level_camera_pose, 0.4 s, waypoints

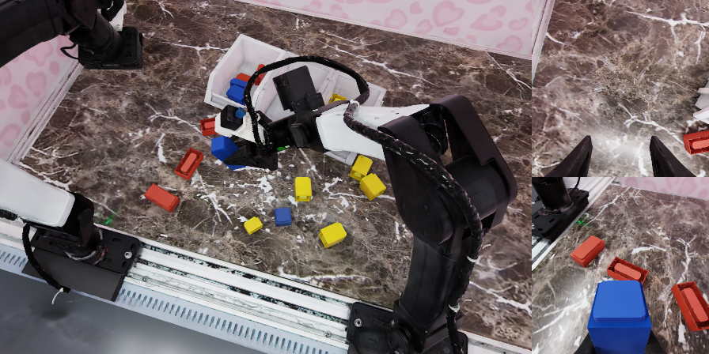R -67 636 360, -85 53 -2, -4 -2 100, 31. L -276 563 524, -1 92 40, 100 0 2, 51. Camera 714, 0 90 43, 100 -1 0
R483659340415553498496498600031 L431641381499592540600500502051

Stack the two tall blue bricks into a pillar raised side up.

R476663342401517499499499600028
